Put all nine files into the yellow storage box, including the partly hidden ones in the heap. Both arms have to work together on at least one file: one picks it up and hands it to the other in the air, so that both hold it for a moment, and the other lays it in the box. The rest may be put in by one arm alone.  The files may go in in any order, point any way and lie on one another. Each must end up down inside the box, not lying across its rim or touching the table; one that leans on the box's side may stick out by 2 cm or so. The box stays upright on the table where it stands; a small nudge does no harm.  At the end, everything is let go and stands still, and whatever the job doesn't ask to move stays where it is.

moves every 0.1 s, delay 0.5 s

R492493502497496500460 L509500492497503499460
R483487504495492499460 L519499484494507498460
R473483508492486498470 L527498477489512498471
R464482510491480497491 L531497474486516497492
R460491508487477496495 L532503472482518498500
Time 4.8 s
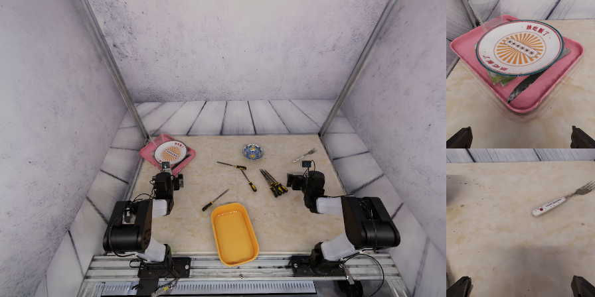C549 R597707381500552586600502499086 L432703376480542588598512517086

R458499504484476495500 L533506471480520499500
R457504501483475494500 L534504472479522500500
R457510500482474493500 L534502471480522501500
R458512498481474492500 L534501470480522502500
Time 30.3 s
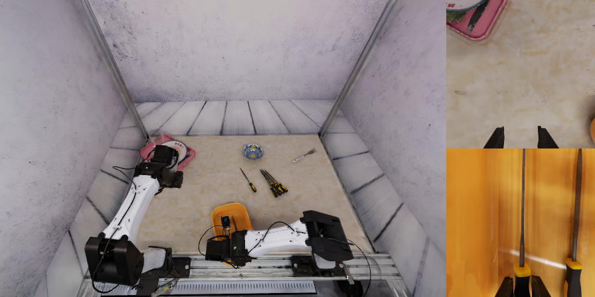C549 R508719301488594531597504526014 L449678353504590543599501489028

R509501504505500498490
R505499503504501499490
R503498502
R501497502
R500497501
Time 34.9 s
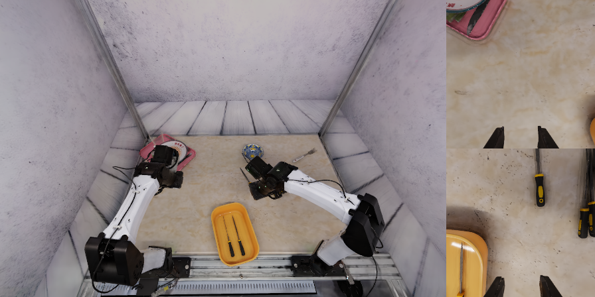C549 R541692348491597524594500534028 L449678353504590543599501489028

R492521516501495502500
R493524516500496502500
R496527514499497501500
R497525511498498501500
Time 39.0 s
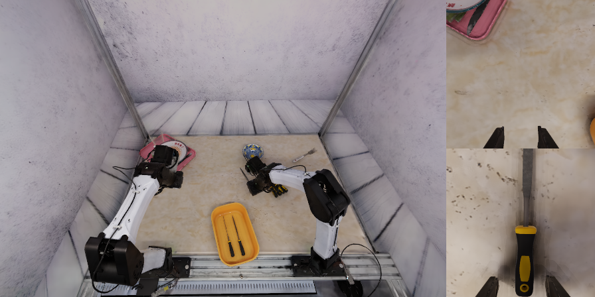C549 R542724368490598518590501543039 L449678353504590543599501489028

R500501500500502500461 L500500500500500500516
R500501500500502500461 L500501500500500500516
R500501500500501500482 L500501500500500500508
R500501500500500500487 L500500500
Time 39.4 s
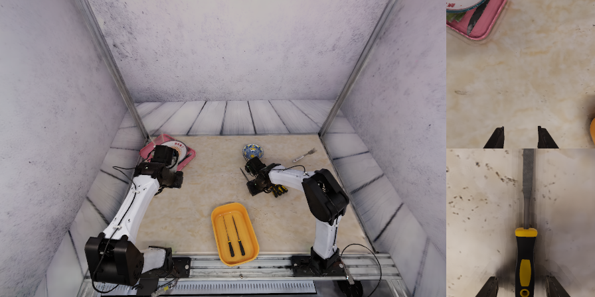C549 R542725369490598518590501543039 L449678353504590543599501489028

R499500500500500500487 L500500500
R499499500500500500487
R499484500
R499469500
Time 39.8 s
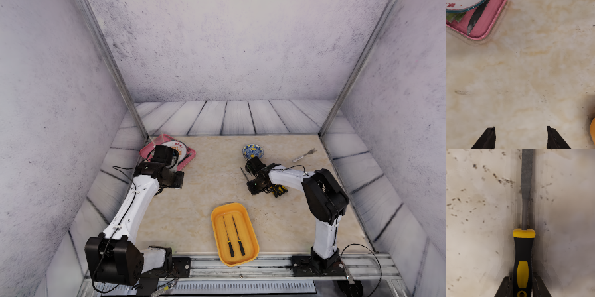C549 R542725369490598519591501542014 L449678353504590543599501489043

R500470500
R494459499499501506490
R490451495497502512490
R487449495497502514490
R479449492496502518490 L506500498497498494500
R472453486494503520490 L512499496495496488500
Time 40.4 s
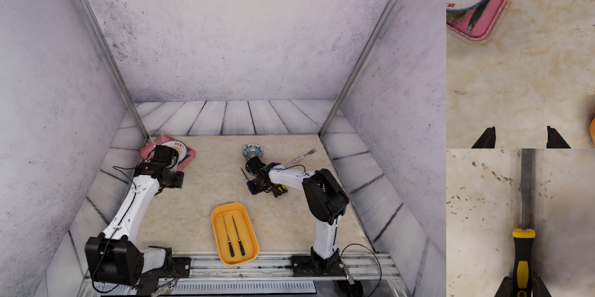C549 R542723369491598517591501541014 L449678353504590543599501489044

R471461484493502518490 L514499495494495486500
R466463482493503520490 L516499495493494483500
R461463481494503521490 L518499494492494481500
R461464481495502520490 L518499494493494482500
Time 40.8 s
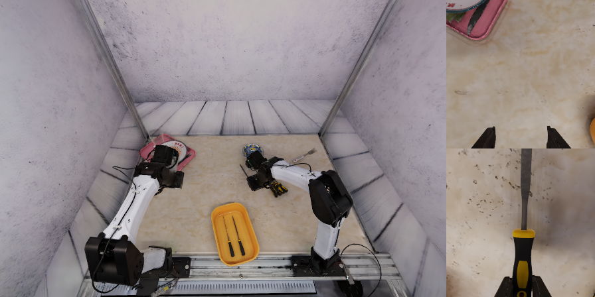C549 R540714368484598515591509539014 L449678353504590543599501489044

R457463481496502522490 L520498494493494481500
R454463483496503524490 L521498493493494480500
R458465485498503522490 L519498494494495481500
R456467483497502523490 L520499493494495480500
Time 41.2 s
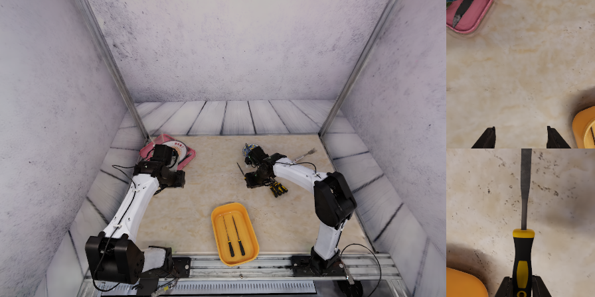C549 R533709364470595508591526533014 L452678352513591540599488494044

R455469482497503524490 L521500492494495479500
R458469484497502523490 L520502492494496480500
R456467484498502524490 L521501493495496479500
R454463485498503525490 L522498495497496478500
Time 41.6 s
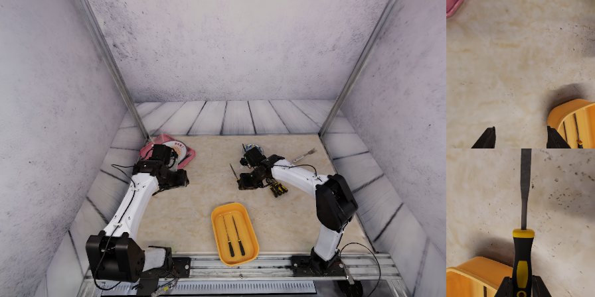C549 R521704359455589503586543528014 L457677351526589537596472501044

R457463486499502524490 L521497496498497480500
R455461485499502525490 L523496496499497478500
R454460486499503526490 L525496497500497476500
R462462489501502523490 L521496497501497479500
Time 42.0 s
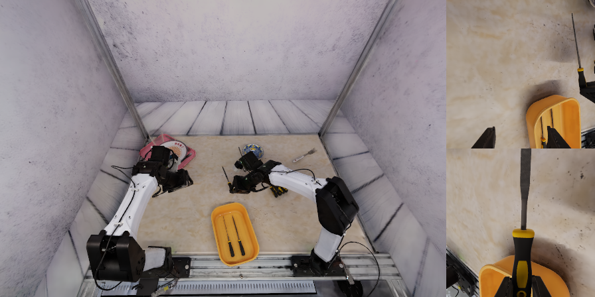C549 R510703352441581500579558521014 L461677349540586533589456508044

R465462490502501518490 L522496499502497477500
R468461493504500513490 L524495502503497474500
R475465495505500510490 L528501505503498479500
R482469499505500508490 L528503509503499485500
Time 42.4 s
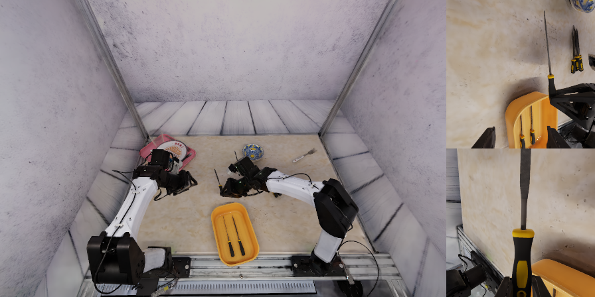C549 R498700347428570498569571514014 L466678348553578533579440514044

R489473505506500507490 L526501513504500491500
R493475507506500506490 L522501512504500493500
R493475507506500506490 L514503510502500495500
R493476506506500506490 L511507507501500497500
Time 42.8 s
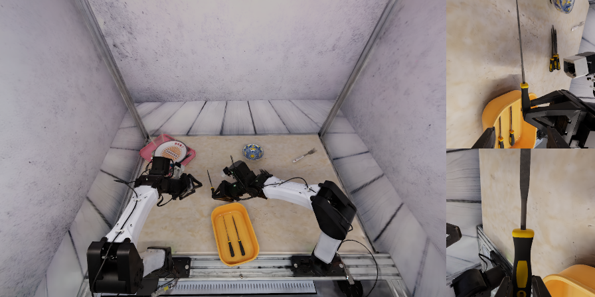C549 R489698342421561497561579510014 L472680347566566535565426518044

R494479505506500505490 L510507506
R496483503504500504490 L510509504
R498487501503500503490 L508510505
R499491500502499502490 L507511505
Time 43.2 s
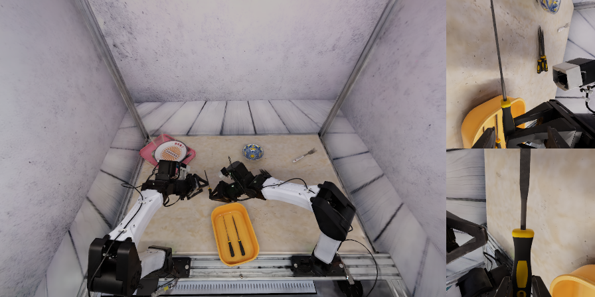C549 R487696341420560497560580510014 L478681349571560537558420516044

R500496499 L507511505
L505509504
R500502499 L503507503
R500502499 L501506502
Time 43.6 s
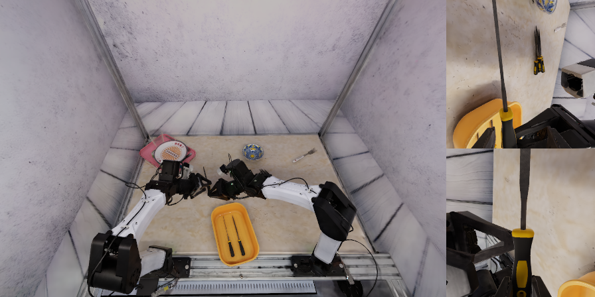C549 R486692343418557500557581512014 L481681350573558537557419515044

R500502499 L501506501
R500502499 L501506500
R500502499 L501506500
R500502499 L501506499
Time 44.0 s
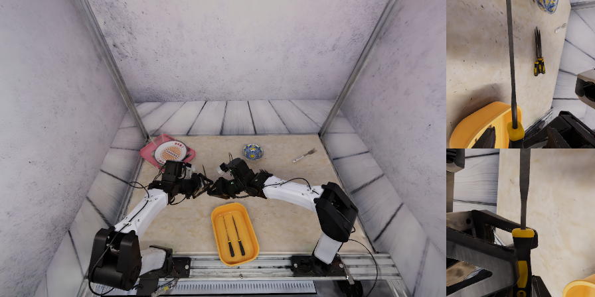C549 R485690343417556500555582513014 L483683352573558537557419516044

R500502499 L501504500
R500502499
R500502499
hold
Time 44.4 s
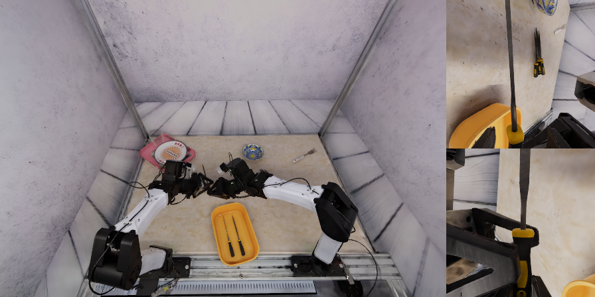C549 R485690343417556500555582514014 L483683352572558538556419516044

R500502499
hold
hold
L500500499499500500460
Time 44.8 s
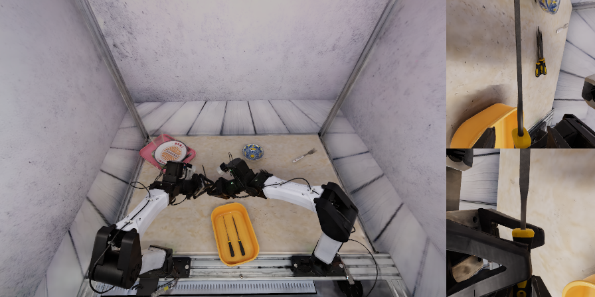C549 R485690343417556500555582514014 L483685352572558537557419516044

L500500499499500500460
L500500499500500500478
L500500499500500500488
L500500499500500500488
L500500499500500500488
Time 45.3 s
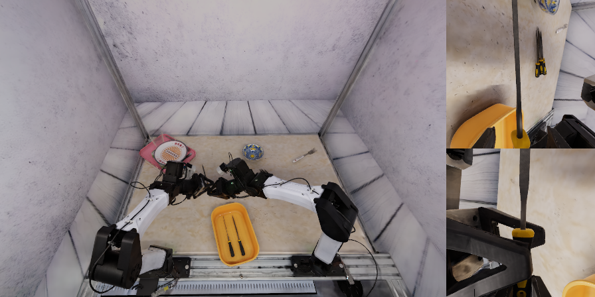C549 R485690343417556500555582514014 L483684352572558537557419515033

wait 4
R500501500500501500519
R500501500500501500519
R500501500500501500516
L500498501
L500497501
L500497501
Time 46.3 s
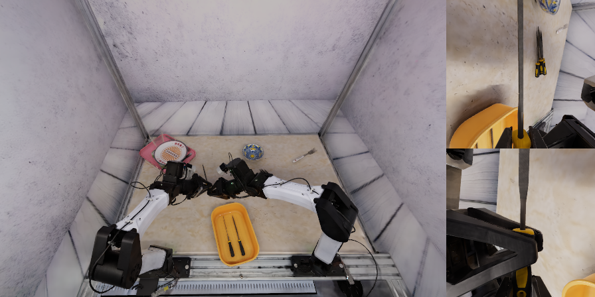C549 R485690343417556500555582514015 L483685352572558537556419516013

R512493500 L500497501
R524485499 L500497501
R538484501501499496500 L495493495
R548483502503498493500 L490488488
R550489503503496490500 L487485484
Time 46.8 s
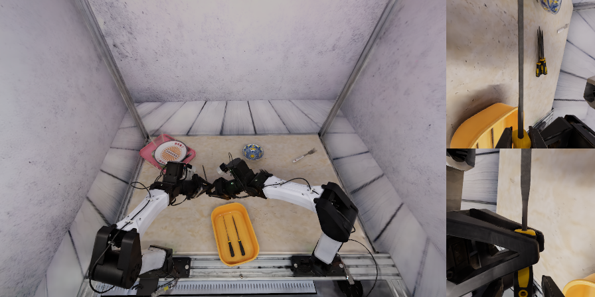C549 R485690343417556500555582514032 L483685352572558537557419517013

R550501502503495486500 L496491478499501505490
R549509502503493484500 L507499473495501509490
R550511503504492483500 L514505471494501513490
R551510504505492483500 L515507473493499516490
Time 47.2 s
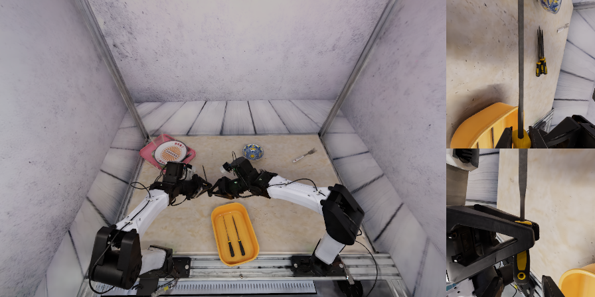C549 R491687343418557501556582514032 L483684351572558537557419516013

R552509505506492483500 L512507477493496517490
R552509505506493482500 L511506480494494518490
R553508505507493482500 L509506481494493518490
R553508505507493482500 L508506482495493518490
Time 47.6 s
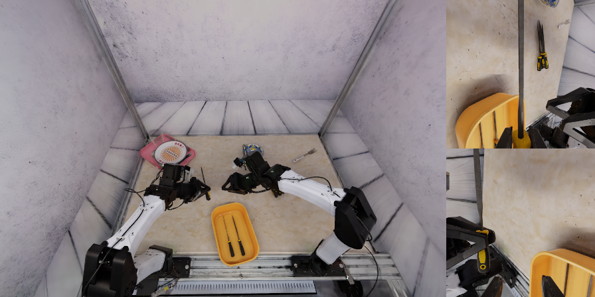C549 R505687347425566501565574517032 L483682344570562536561422514013

R553508505507493482500 L508506482495492518490
R553508506507493482500 L508509482495492519490
R553507506507492482500 L508511482494492520490
R553507506507492482500 L508511483494491520490
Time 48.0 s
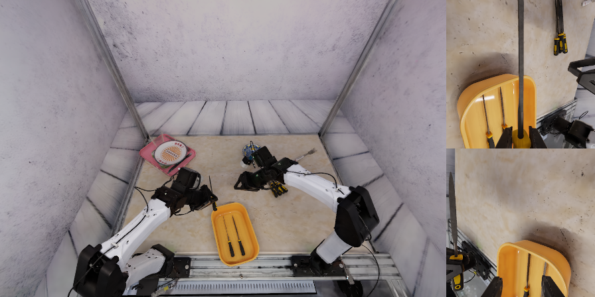C549 R519691351436577501575562524032 L491684334560574529574434514013

R553507507507492482500 L507510483495491520490
R553508506507493481500 L507510482496491521490
R553509506507493481500 L506510481496492521490
R553511505506493481500 L507511481496492521490
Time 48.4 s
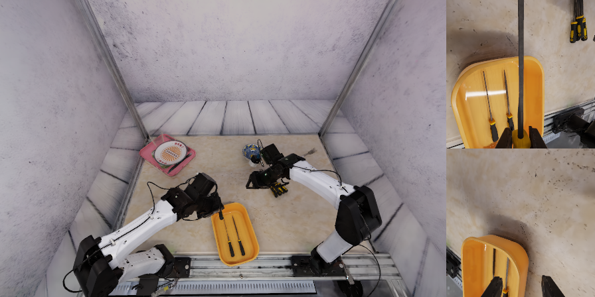C549 R533694355449586504582548531032 L498685326548584526584447515013

R553514504506493481500 L506512480496492522490
R551515502505493482500 L505512481497492521490
R548518503505493483500 L506515478497493524490
R546518506506493484500 L506519475496493526490
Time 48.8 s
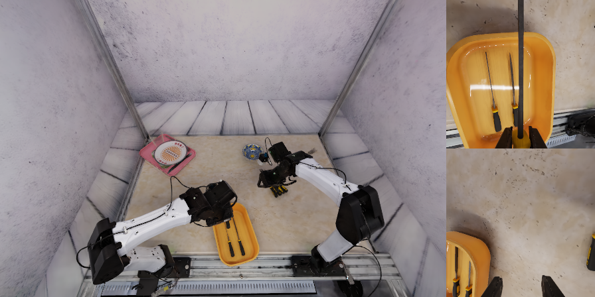C549 R548697360462592509587532538032 L505687318532592522592464516013

R534513504505495488500 L501516482497493522490
R522512503503496492500 L495525487499493516490
R512512502502497495500 L490532492501494511490
R509515501500498497500 L492536494501495509490
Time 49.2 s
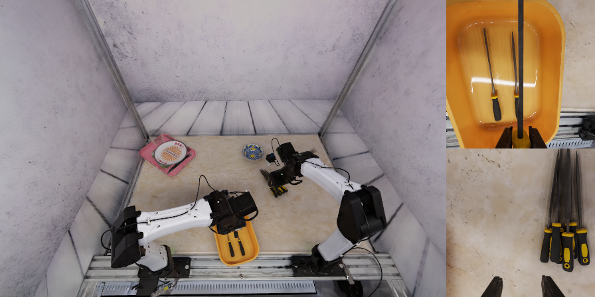C549 R562701364477596514589515544032 L512690311516597518597481518013

R508513498 L493541496501496508490
R508510496498500498500 L494538499501496506490
R507508495497500498500 L494532502502496504490
R507508493496500498500 L495527503502496504490
